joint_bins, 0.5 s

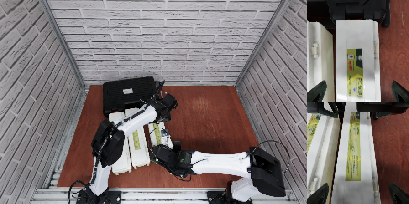R joints 72 91 54 -22 42 46, 221 3 119, 75 16 -64, 22 -98 0, 97. L joints -42 116 99 -54 -21 -49, 381 40 126, 46 7 -88, 18 -98 2, 97. Camera -111 63 885, 62 -1 -78, 0 -100 1

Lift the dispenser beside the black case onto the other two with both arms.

129 129 129 127 129 128 255 128 129 130 126 127 129 255
